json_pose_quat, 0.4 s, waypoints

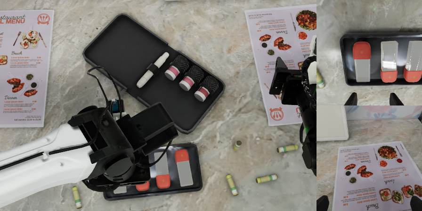R 385 -304 94, 91 -6 -41, -6 -100 2, 92. L 165 56 83, 5 -3 -100, 9 -100 3, 38. Camera 3 -4 850, 36 0 -93, 0 -100 0
{"right": {"position": [0.385, -0.304, 0.094], "rotation": [0.024, 0.840, -0.019, 0.541], "gripper": 0.092}, "left": {"position": [0.165, 0.056, 0.083], "rotation": [0.016, 0.999, 0.046, 0.024], "gripper": 0.038}}

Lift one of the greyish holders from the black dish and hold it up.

{"left": {"position": [0.158, 0.065, 0.084], "rotation": [-0.004, 0.999, 0.049, 0.012]}}
